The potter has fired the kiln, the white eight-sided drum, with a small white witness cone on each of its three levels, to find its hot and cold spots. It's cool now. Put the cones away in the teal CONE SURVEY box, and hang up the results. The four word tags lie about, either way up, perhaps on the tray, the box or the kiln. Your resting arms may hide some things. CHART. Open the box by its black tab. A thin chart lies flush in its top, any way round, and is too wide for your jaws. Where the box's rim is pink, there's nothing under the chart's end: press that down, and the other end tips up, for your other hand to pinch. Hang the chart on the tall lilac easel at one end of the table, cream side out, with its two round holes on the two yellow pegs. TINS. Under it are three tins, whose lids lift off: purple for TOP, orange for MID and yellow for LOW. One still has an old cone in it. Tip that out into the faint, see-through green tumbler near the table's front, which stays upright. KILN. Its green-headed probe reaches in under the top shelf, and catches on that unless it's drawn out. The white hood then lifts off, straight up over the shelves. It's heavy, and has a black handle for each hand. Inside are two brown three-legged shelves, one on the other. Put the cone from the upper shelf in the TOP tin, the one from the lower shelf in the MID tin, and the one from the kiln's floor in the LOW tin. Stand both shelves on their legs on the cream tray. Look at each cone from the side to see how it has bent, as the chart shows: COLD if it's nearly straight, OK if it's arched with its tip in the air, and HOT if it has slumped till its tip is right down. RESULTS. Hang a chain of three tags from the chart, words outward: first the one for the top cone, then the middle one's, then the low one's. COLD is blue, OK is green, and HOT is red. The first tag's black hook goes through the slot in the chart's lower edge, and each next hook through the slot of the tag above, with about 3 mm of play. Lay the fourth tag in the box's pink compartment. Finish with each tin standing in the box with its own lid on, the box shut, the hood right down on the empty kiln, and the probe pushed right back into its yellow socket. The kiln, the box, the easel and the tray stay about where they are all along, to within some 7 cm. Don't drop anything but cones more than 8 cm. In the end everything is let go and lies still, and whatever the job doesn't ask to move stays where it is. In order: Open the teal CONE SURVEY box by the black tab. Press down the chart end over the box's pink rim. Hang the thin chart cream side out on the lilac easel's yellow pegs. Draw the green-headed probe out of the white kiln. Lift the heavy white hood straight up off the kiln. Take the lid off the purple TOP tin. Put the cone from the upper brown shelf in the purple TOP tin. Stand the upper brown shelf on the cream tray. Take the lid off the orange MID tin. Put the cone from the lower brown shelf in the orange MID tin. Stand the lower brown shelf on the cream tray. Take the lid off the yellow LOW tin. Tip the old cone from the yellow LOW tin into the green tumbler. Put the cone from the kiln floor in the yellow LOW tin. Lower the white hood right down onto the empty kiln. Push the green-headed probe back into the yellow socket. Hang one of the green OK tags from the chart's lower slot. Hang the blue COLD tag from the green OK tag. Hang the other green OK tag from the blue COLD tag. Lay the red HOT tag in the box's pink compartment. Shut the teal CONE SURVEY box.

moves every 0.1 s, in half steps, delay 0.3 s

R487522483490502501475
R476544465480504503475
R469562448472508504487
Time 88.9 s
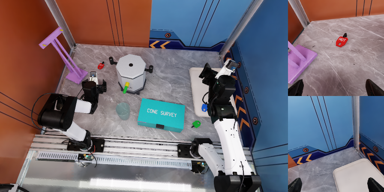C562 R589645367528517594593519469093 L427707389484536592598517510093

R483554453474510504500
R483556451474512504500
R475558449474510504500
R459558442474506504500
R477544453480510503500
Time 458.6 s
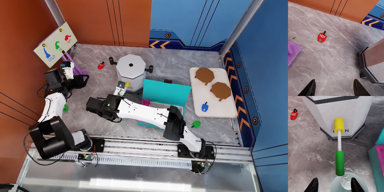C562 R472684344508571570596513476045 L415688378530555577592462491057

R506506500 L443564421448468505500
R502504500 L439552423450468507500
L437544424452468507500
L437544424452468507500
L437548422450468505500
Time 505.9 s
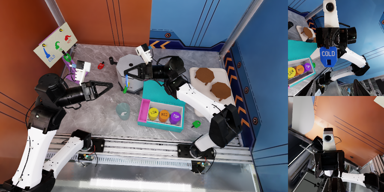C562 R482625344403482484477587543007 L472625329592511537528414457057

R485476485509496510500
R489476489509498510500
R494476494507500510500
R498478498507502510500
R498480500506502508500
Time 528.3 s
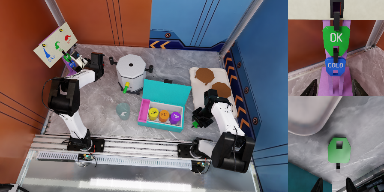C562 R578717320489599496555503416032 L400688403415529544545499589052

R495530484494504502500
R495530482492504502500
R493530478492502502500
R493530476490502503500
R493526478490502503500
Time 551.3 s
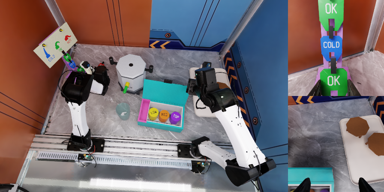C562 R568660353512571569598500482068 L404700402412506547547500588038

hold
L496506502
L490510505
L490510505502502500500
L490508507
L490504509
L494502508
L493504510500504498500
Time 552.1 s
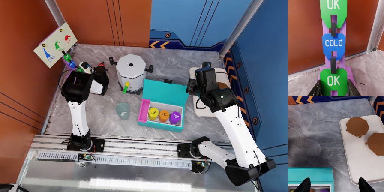C562 R568660353512571569598500482068 L402701402411506546546501589038

L493504510
L495504510
L499504510
L503504510
L505504510
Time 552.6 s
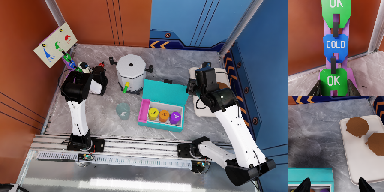C562 R568660353512571569598500482068 L399702402411506545545500589038

L505504510
L505504510
L504502508
L504500506
hold
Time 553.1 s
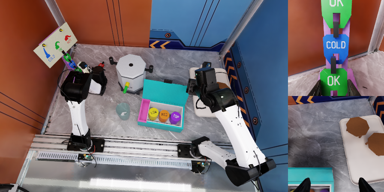C562 R568660353512571569598500482068 L399702403412506546547501588038

hold
hold
hold
L498498502
L494500502
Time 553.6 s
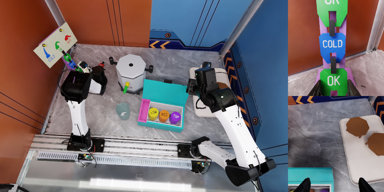C562 R568660353512571569598500482068 L399702404412506547547501588038

L492500502
L490502503
L490502501
L492500500
L494500500
L496498500
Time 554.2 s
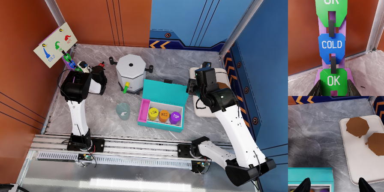C562 R568660353512571569598500482068 L399702404412507547548500588038

L496498500
L496498500
hold
hold
hold
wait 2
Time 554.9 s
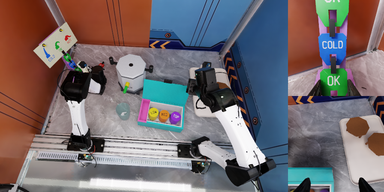C562 R568660353512571569598500482068 L398703404412507547547500588038

hold
hold
hold
L498502502
L494502504
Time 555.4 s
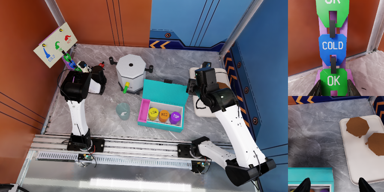C562 R568660353512571569598500482068 L398702405412506547547500588038

L490502505
L488502505
L492500502
hold
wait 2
L502504502
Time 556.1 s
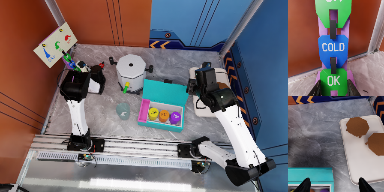C562 R568660353512571569598500482068 L396703405412506547547500588038

L502508500
L502512500
L502514500
L502508500
L502504500
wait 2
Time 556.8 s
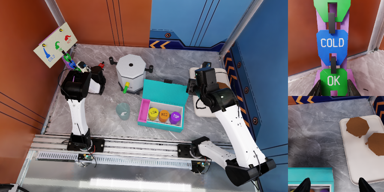C562 R568660353512571569598500482068 L397705405412507547547501588038

hold
hold
L502500500500498500516
L502500500500498500516
L502500498500498500510
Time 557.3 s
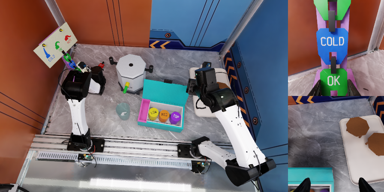C562 R568660353512571569598500482068 L397705405412506547547500588038

L500504496
L500504494
L498504496
L509502489
L517502487
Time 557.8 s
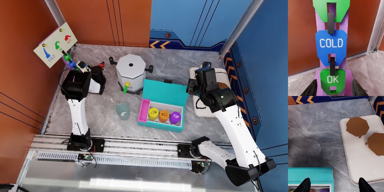C562 R568660353512571569598500482068 L397704406412506547547500588052

L523502485
L523502483
L519502481
L515500479
L515498481
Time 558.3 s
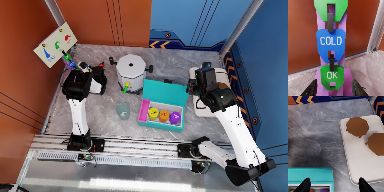C562 R568660353512571569598500482068 L400704405412506547547499588052

L517494481
L511492485
L505490488
L501488490
L499488490
